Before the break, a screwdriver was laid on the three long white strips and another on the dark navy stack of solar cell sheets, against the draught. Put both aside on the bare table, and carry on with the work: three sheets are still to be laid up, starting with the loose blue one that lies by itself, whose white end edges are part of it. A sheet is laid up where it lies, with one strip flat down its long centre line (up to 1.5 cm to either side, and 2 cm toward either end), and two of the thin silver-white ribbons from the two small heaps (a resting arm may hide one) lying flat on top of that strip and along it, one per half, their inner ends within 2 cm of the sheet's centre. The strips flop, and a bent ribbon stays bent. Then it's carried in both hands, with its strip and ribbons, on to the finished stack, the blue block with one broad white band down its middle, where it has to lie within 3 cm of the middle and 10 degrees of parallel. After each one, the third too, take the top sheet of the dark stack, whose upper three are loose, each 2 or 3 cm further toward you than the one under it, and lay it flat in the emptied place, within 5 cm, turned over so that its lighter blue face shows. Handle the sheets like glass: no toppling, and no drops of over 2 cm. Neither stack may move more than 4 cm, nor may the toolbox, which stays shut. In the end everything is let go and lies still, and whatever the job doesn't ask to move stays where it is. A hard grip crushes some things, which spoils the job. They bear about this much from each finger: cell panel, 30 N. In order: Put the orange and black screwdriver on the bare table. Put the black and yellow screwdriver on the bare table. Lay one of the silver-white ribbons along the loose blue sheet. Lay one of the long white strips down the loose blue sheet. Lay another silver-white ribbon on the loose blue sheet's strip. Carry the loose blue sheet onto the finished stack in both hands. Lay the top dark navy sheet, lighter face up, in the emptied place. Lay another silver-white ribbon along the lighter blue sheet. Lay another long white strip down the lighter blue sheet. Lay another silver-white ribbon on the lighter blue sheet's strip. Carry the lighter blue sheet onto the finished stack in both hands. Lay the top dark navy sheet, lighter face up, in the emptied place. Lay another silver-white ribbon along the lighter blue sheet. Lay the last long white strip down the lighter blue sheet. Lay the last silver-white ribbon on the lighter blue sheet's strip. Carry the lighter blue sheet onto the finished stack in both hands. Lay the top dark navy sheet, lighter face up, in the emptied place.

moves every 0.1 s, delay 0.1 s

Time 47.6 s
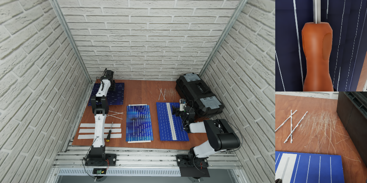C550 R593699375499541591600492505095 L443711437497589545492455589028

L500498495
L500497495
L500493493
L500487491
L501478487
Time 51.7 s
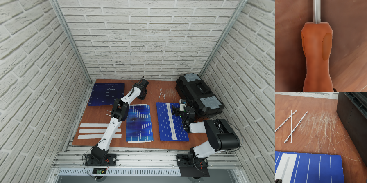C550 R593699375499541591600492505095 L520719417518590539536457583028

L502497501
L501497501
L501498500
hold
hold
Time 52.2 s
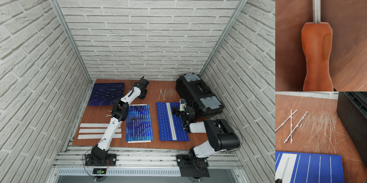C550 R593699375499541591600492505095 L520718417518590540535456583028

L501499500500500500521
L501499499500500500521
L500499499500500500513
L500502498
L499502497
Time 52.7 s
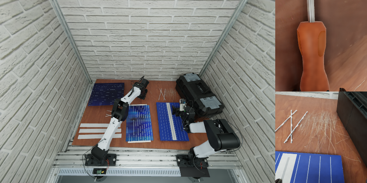C550 R593699375499541591600492505095 L520718418518589541535455582048

L499502497
L499502497
L499501497
L498495495
L497489493
L495480489
L494470485
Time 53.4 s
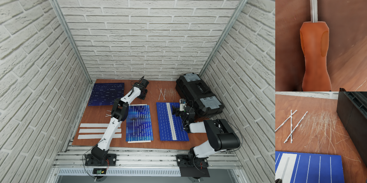C550 R593699375499541591600492505095 L519718416518590540535456583048

L491459481499503501500
L489449478500506501500
L484446472500511502500
L480448465498517504500
L473457456497522506500
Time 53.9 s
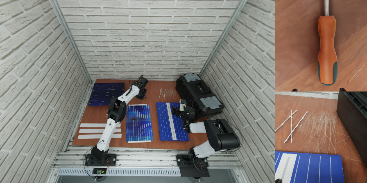C550 R593699375499541591600492505095 L515705407517591537542459581048

L470465450495526507500
L460477441494527508500
L456482440495527507500
L452487435495528507500
L454488437496529505500
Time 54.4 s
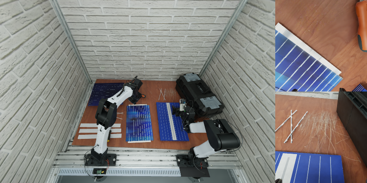C550 R593699375499541591600492505095 L500699383515596523567473569048

L455490437497529505500
L455492437497529505500
L455493435496529505500
L454494435496529506500
L453496433495529506500
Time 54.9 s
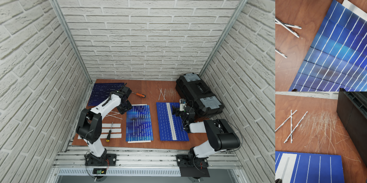C550 R593699375499541591600492505095 L481697358513598514587482546048

L453498431494529507500
L452502430493530507500
L452506430493530508500
L454513434493528508500
L457518439493527508500
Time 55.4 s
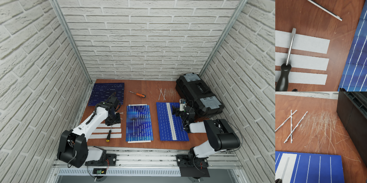C550 R593699375499541591600492505095 L462700331507600506598492518048

L467521452493522506500
L475521464494519505500
L486516479496514503500
L492511490498509501500
L497504498500506500500
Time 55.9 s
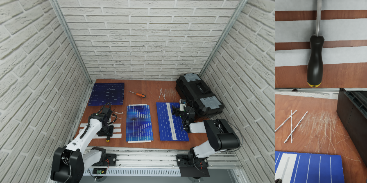C550 R593699375499541591600492505095 L452708317501600497600499499048

L499501500501503499500
hold
hold
L499499498
L499499498
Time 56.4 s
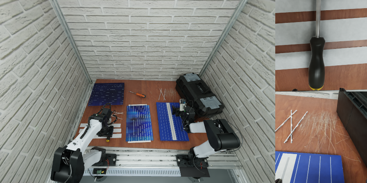C550 R593699375499541591600492505095 L452708318501600499600499497048

L500499498
L500499498
L501500497
L501500498
L501500497
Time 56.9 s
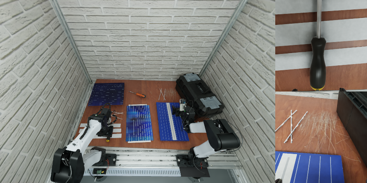C550 R593699375499541591600492505095 L452708318501600499600499496048

L500500498
hold
hold
hold
hold
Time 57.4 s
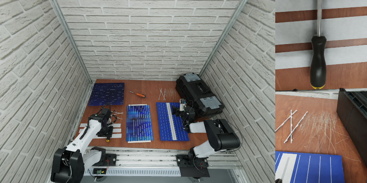C550 R593699375499541591600492505095 L451708317501600499600499496048

L500502502
L500505503
L500511506
L500516510
L500521512
L500523513
L501522512504501500500
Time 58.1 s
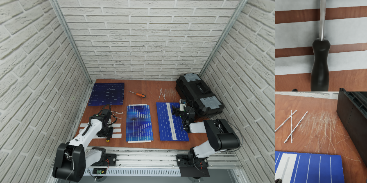C550 R593699375499541591600492505095 L451715317500600495600499497048

L502519512504501500500
L502514512504501499500
L502510511504501500500
L502506509504500500500
L501503508503500500500
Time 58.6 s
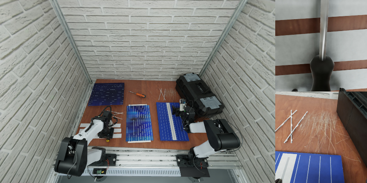C550 R593699375499541591600492505095 L451720318501600497600499496048

L501502506
L501501506
L501501505
L501501505
L501501504
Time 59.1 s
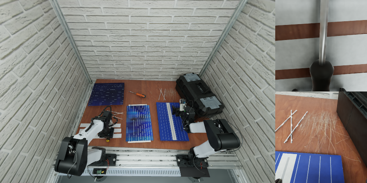C550 R593699375499541591600492505095 L451720319501600498600499496048

L500500503
L500500502
hold
hold
hold
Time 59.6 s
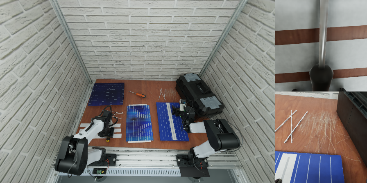C550 R593699375499541591600492505095 L451720320501600499600499496048

hold
L500500500500500500467
L500500500500500500467
L500500500500500500483
L500500500500500500494
L500500500500500500493
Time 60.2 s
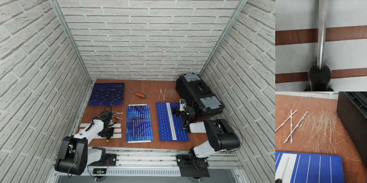C550 R593699375499541591600492505095 L451720320501600498600499496022

L500500500500500500493
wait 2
L500498500
L500496500500500500504
L500489500500500500490
L500482500
L497472503500501500504
L495465506501503500500
L483468514500510500500
L471474519499517500500
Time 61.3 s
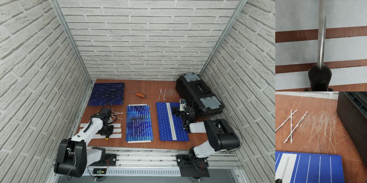C550 R593699375499541591600492505095 L450712323501600500600499495022

L456484531498528500500
L448492540498537500500
L442495548499545500490
L440496554502549500490
L440496556503549500504
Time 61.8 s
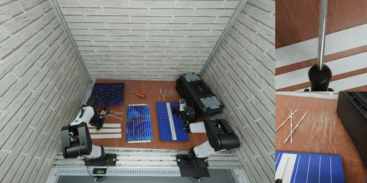C550 R593699375499541591600492505095 L429709338502600495594496465022

L441497555503547500500
L448500547502540501500
L455503539502533501490
L467508526501523500490
L475513519500516500504
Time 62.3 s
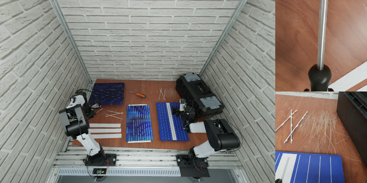C550 R593699375499541591600492505095 L409711357501600497572497430022

L483517512500510500500
L488518510500507500500
L492516507501504500490
L493514506502503501490
L495509504502502501504
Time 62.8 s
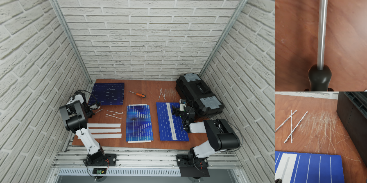C550 R593699375499541591600492505095 L405718360502600496566496425022

L496508501
L498507498
L499506497499501499490
L499505496
L499504495498501499504
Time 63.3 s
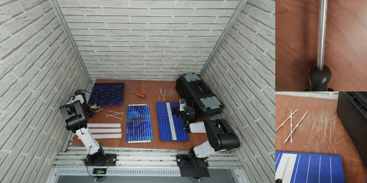C550 R593699375499541591600492505095 L404719361501600499566499425022

L500504496
L500503497
L501501498499501500490
hold
L500499499500500500504
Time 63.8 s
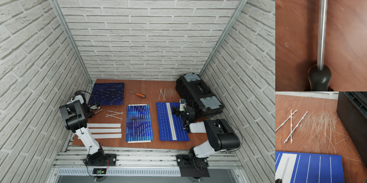C550 R593699375499541591600492505095 L404721360501600497565497424022

hold
hold
R499500501499500500460 L500499500500500500520
R498500503499501500460 L500499500500500500520
R493499510495503501465 L500499500500500500514
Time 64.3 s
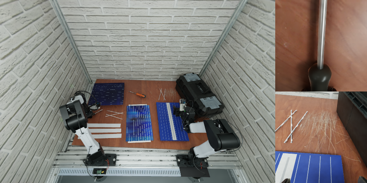C550 R593700374499542591600492505056 L404721360501600497565497424041

R488497517492504502486
R483497524487507503493 L500498500
R484502524483509504500 L500497500
R483510524478511504500 L500495500
R485519522474513504500 L500492500
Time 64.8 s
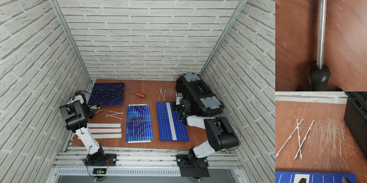C550 R584693387500549587600496502042 L404721360501600497565497424042

R485523520472513503500 L500487501
R486524518472513503500 L499483502
R486526517472513503500 L498477504
R486527516472513503500 L498472505
R486528516472513502500 L500469503503502501500
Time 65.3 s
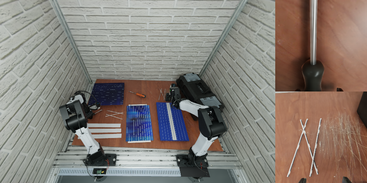C550 R575694402505569572600503491042 L405718359503600494565494424042

R485529515472513502500 L503467501503503501500
R486530514472513502500 L509470496503507501500
R487532512472512501500 L514473492503511501500
R489535509473511501500 L526479484502520501500
R489537507474510501500 L536486475501527500500
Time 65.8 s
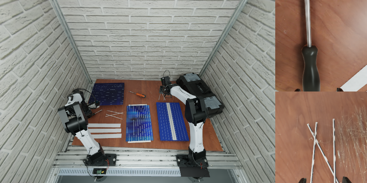C550 R567698418508584553597505477042 L407710356501600497559497419042

R492539501478507500500 L549495467500537500500
R494539497481505500500 L553499464501543500500
R498536490484503499500 L547505470503541500500
R498529492488502498500 L537509478505536501500
R500522490490501498500 L521512492505524501500
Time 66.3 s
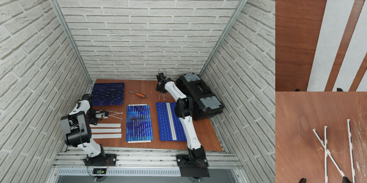C550 R564708424509591540595503470042 L426711339501600493516492402042

R501517490493501498500 L512513500505516501500
R501514489493501498500 L504508508505509501500
R501513490494501499500 L502505508505505501500
R500512491495500499500 L501501507504503501500
R500513492495500499500 L502500505503502501500
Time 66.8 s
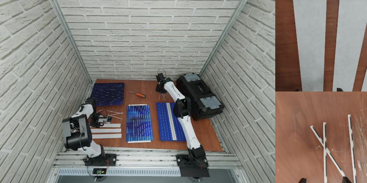C550 R564709423510592538595502470042 L428715338500600495504495400042

R500512493496500499500 L502500504
R500511494496500499500 L502500504
R500509496 L502499503
R500506497 L502499503
L501499502
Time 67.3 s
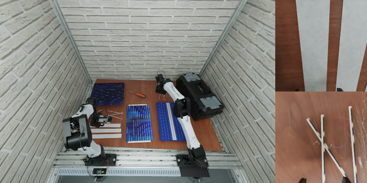C550 R564713421511594533595499470042 L428715339500600496502496400042

R500495502
R500493503
R500493503
R500494503
R500494503
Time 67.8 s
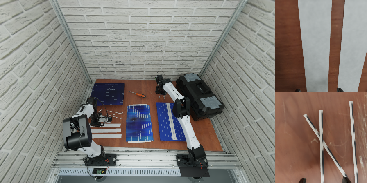C550 R564713421511594532595499470042 L428715339500600497502497400042

R500494503
R499494503
R499494503
R500495503
R500498501
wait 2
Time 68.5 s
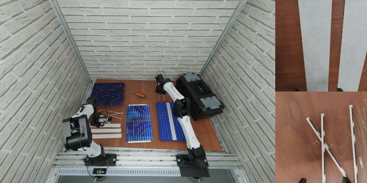C550 R564712421511594534595500470042 L428715339500600497502497400042

R501501500500500500478 L500501500
R500503500500500500478 L501503501
R500507501500500500488 L501506502
R501511500 L501509503
R501515499 L501513503
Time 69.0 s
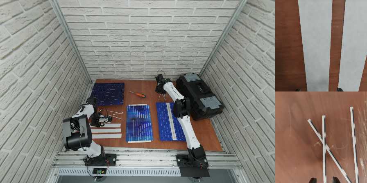C550 R563712422510593535595501470021 L429716340499600498501498400042

R501518498 L501516503
R501515499 L501518502
R501513500 L500517502
R501511500 L499515502
R501510499 L499513502
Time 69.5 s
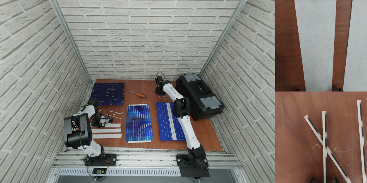C550 R563717422510593535595501470021 L429720340499600498501498400042

R502511497 L499511501
R502512495 L499509501
R502512494 L500508500
R502512493497500499500 L500507500
R503512493496500499500 L500507500
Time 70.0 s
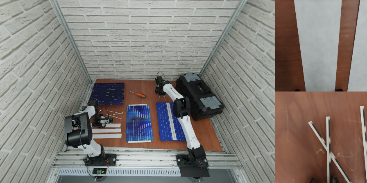C550 R563717423510592537595502470021 L429721340499600498501498400042

R503512492496500499500 L500506500
R503512492496500498500 L500506500
R503512492496500498500 L500506500
R503512492496500498500 L500507500
R503512492496500498500 L500507500
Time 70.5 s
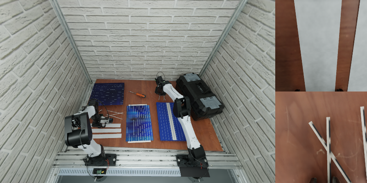C550 R563717423510592538595502470021 L429721340499600498501498400042

R503512492496500498479 L500507500498499499483
R503512493496500498479 L500506500499499499483
R504511492495500498493 L500506500499499499490
R504512491495500498500 L500506500
R503510492495500498500 L500505500
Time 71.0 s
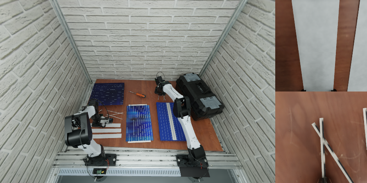C550 R562717424509592539595503470003 L429721340499600498501498400028

R503509492495500498500 L500503500
R504504492495500498498 L500498500499499499507
R504501492495500498498 L500493500
R502493491496500499498 L500484500
R500486493 L500474500
R499479494 L500464501
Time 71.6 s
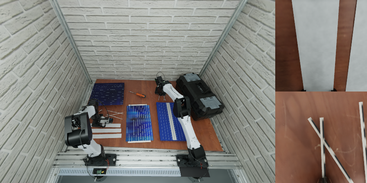C550 R563717422510593535595501470003 L429720340499600497501497400028

R499473493 L500459501
R498470494 L501464498
R496467496 L501472495
R495468501504500501498 L502482494
R494469505506500502498 L501487495
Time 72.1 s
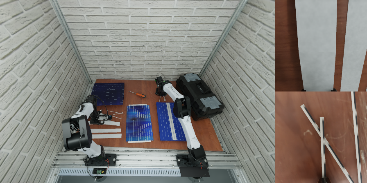C550 R564717417513595528595496470003 L429711341499600497501497400028

R494468509508500502498 L501489498
R494469512509501503498 L500489500
R494469512509501503498 L500489502
R494469512509501503498 L500489502
R494469512509500503498 L500491502
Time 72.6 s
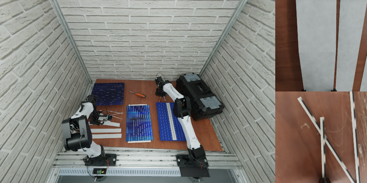C550 R564716416513595527595496470003 L429709340500600496501496400028

R495473511508500502498 L501494501
R497482508506500502498 L501498500
R498494505503500501498
R500505502
R501509500
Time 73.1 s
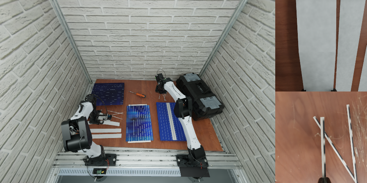C550 R563707419510593535595501470003 L429708340499600497501497400028

R501509500
R501509500
R501509499
R501509499
R501509499
R501509498
R501508498
R501508498
R501508498
R501507498
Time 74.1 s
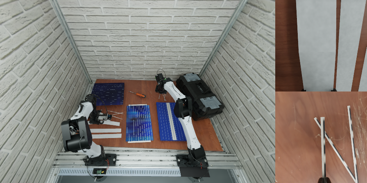C550 R562708419510593535595501470003 L429708340500600497501497400028

R501504499
hold
hold
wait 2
R499497497 L504499501500496500500
R498494495500498500498 L509497501500492500500
